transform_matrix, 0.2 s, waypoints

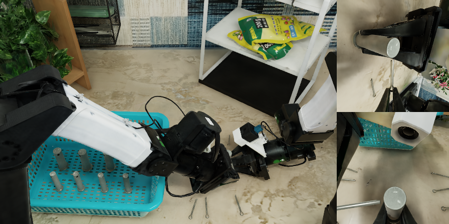R 244 -125 22, -5 94 -35, 100 6 1, 19. L 178 -126 65, 18 -73 -65, 9 -65 75, 7. Camera -244 0 713, 69 2 -72, 2 -100 -2
right matrix: -0.029 0.998 -0.048 0.244 0.347 0.056 0.936 -0.125 0.938 0.011 -0.348 0.022; gripper: 0.019
left matrix: 0.979 0.094 0.179 0.178 0.196 -0.649 -0.735 -0.126 0.047 0.755 -0.654 0.065; gripper: 0.007

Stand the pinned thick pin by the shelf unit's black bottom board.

right matrix: -0.030 0.998 -0.048 0.244 0.347 0.056 0.936 -0.125 0.938 0.011 -0.348 0.022; gripper: 0.000
left matrix: 0.977 0.115 0.181 0.181 0.212 -0.647 -0.733 -0.125 0.033 0.754 -0.656 0.065; gripper: 0.000
